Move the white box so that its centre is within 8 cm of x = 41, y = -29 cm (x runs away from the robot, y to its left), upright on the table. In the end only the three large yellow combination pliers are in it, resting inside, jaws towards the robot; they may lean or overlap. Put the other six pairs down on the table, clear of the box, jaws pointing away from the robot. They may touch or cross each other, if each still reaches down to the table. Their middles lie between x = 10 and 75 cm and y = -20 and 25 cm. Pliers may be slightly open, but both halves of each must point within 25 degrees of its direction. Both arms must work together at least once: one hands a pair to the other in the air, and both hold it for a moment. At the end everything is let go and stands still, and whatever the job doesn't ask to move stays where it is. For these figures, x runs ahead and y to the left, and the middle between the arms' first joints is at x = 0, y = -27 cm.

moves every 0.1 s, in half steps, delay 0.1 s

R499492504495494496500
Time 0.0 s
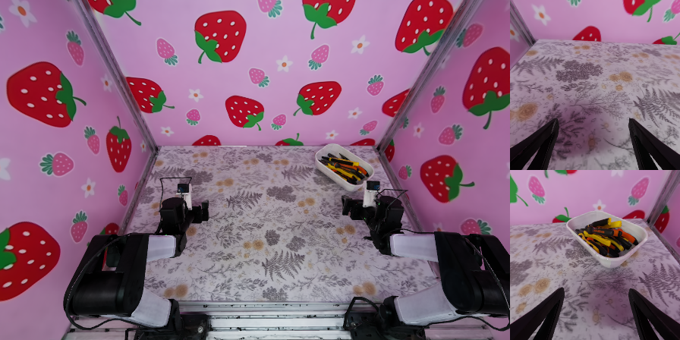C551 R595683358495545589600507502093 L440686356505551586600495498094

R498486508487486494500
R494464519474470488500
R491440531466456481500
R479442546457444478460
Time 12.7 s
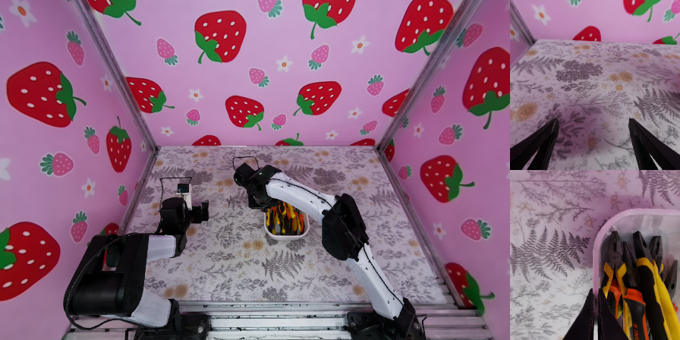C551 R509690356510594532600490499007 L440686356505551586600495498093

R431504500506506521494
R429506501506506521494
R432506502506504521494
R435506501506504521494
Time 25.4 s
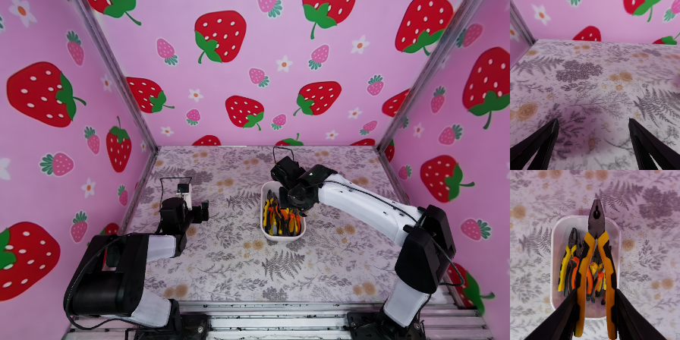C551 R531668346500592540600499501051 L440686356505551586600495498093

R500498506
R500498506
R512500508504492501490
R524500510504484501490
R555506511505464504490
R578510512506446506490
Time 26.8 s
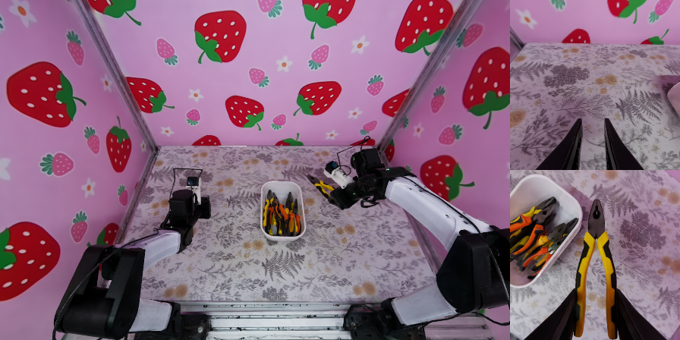C551 R573671351475590535578498563051 L453676358510554584600495492026

R547556496501396523490 L615512473441492503500
R546564493502398526490 L616546465434490505500
R544576486501402530490 L618558463431490508500
R541582483501406532490 L618548463435490507500
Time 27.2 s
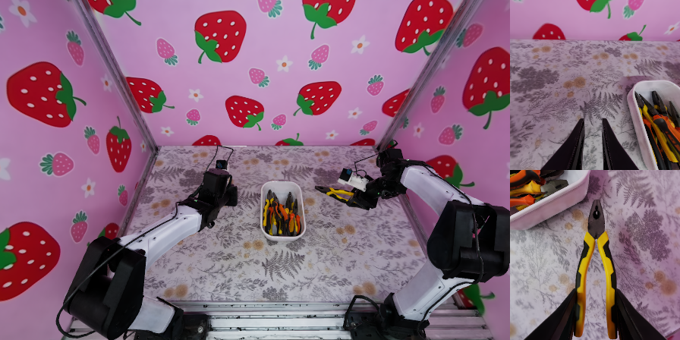C551 R590680353464591520545498589051 L478669359515569571599491488023

R517578480500424534490 L619534468439490508500
R496572474498442533490 L619528468441492507500
R470558468496464532490 L619528466439494508500
R456550472494478534490 L619532459437494508500
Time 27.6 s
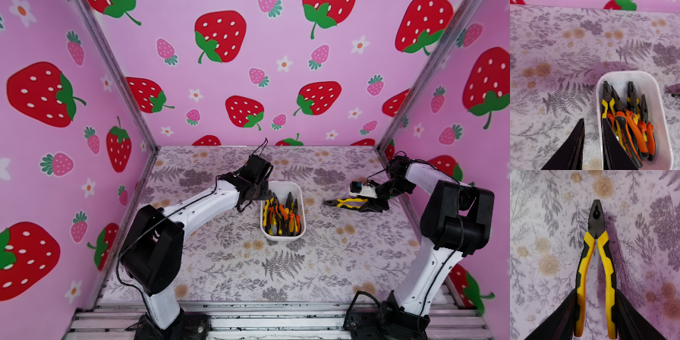C551 R602693355459591508512496599051 L503671359516584552599488489023

R453544475492490533490 L615538454439496508500
R453548475490496532490 L606544449443498509500
R453544471487500534490 L581556448452498512500
R451540468486502533490 L562566450460496513500
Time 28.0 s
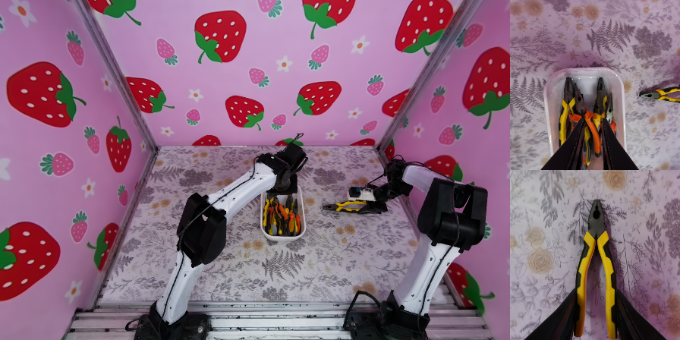C551 R602697356459591508504493600051 L525672360517592535598485491023

R454538467484502531490 L533566454469494513500
R454536465482502530490 L518558462477494512500
R457534464481502528490 L501540469482496511500
R457532462481502528490 L495524475487496509500
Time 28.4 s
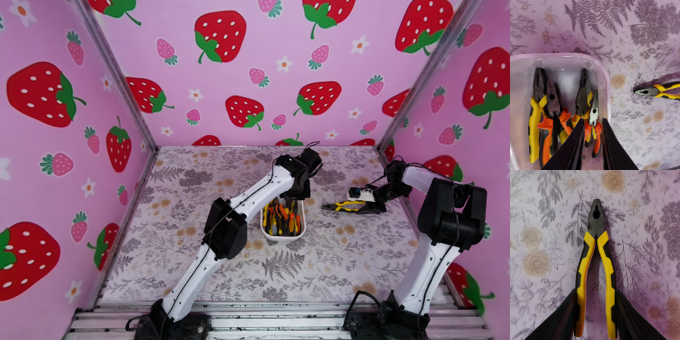C551 R602698356456589510504491600051 L536680356515596523599486493023

R457532462479504527490 L493514481489498507500
R457532462479504527490 L491516481491498508500
R457532462479504527490 L493516483492498506500
R457532462479502527490 L493518483492498506500
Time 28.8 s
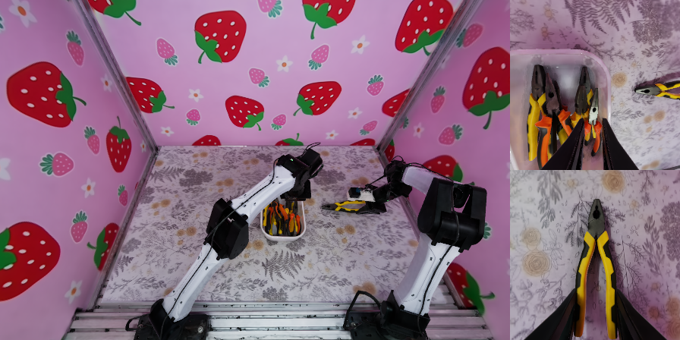C551 R602698356456589510504491600051 L536680356514596522599487493023

R457532462479502527490 L493518483492498506500
R461528463482502524490 L493518483492500506500
R465522464483502520490 L493520483492500506500
R467520465483502520490 L493518483492500506500
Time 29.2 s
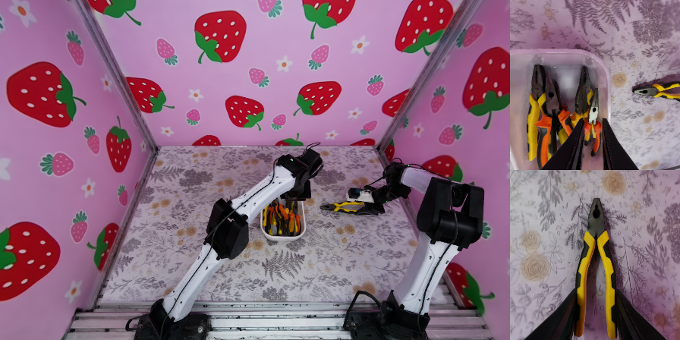C551 R601700356453588509504492600051 L536680356514596522599487494023

R467518465482502517490 L493518483492500506500
R469518465482502517490 L495514484492500506500
R469518465482502517490 L495514484492500506500
R469518465482502517490 L495514484492500506500
R469518465482502517490 L496516484494500506500
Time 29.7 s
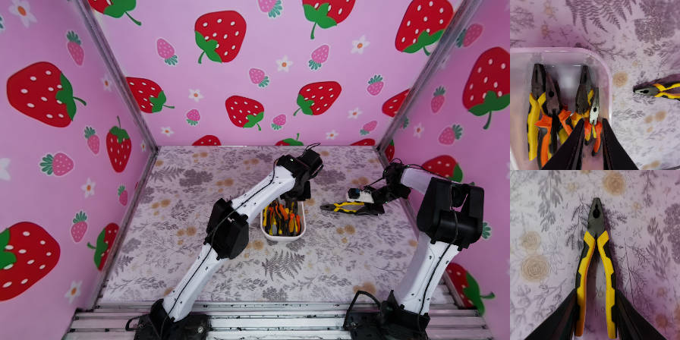C551 R600700356453588509505492600051 L536681356514597522599487494023

R469518465482502517490 L495516484492500506500
R470516468485500516490 L496516486494498505500
R475512471485500514490 L495514488494498505500
R480510475488500511490 L495514490494498505500
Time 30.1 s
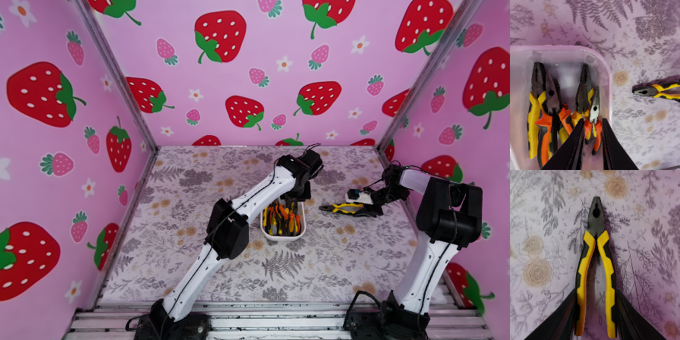C551 R599701355450586507506495600051 L536681355513597521599488494023

R484508478489498507490 L495514490494500505500
R486506483492498506490 L497514489494500505500
R486506483492498506490 L495514488494500505500
R488506484492500506490 L497514491494500505500
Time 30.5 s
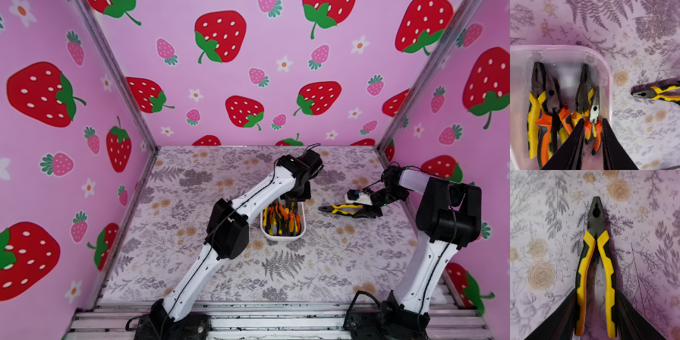C551 R598701354448585506506497600051 L536681355513597521599488494023

R490506486492500506490 L497514491494500505500
R490506486492500506490 L497514491494500505500
R490506486494500506490 L495514488494500505500
R490506486492500506490 L495514488494500505500
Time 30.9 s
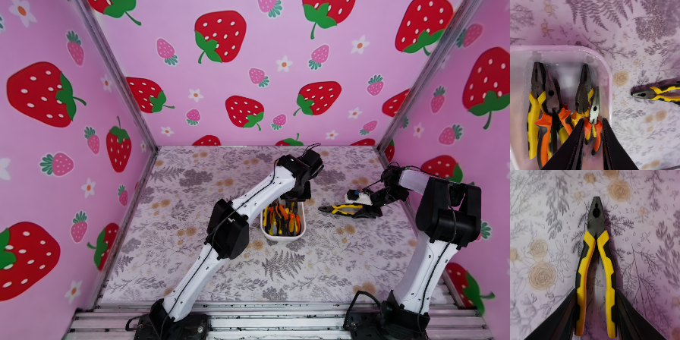C551 R598701354448585506506497600051 L536681355513597521599488494023

R490506486492500506490 L497512491
R490506486492500506490 L497512491
R491506487492500506514 L499518491
R493506489492500506514 L502524494
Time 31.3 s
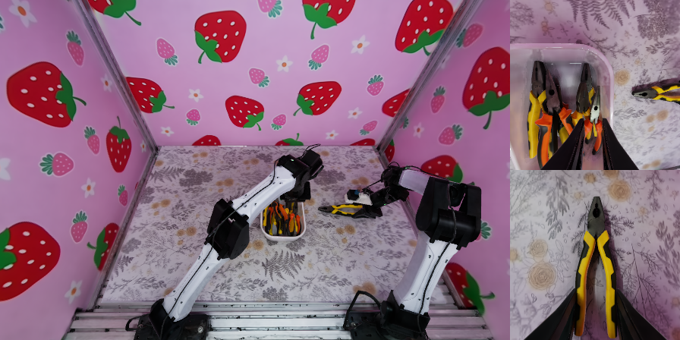C551 R598701353448585505506497600051 L536681355513597521599488494023

R497502495494500505512 L507538498
R509500505 L513552500497500501500
R522466509 L514550502
R531434509 L512542502
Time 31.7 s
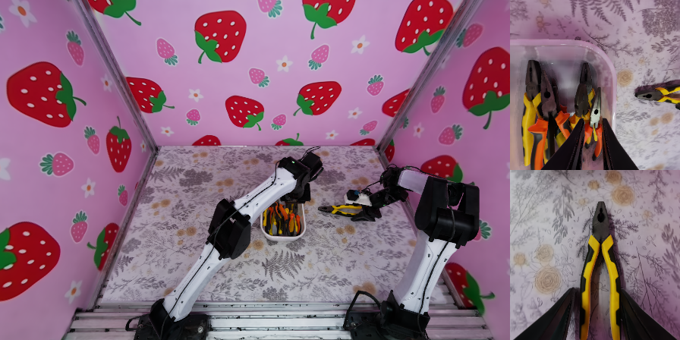C551 R596701352445583502506502600063 L536685355512597520599489494023

R535414509502508494500 L512532502
R536408505500518492500 L508530500
R529418501497538489500 L506536500
R525424506497554482500 L505542497
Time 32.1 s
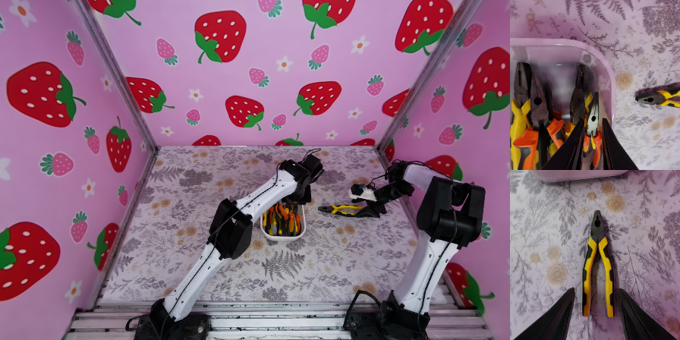C551 R598694352444583502510505599063 L538687356513597521599488494023

R522436509496568480500 L505548497
R523452513494576477500 L505550497
R526458523495580475500 L505550497
R525460529498580474500 L505548497
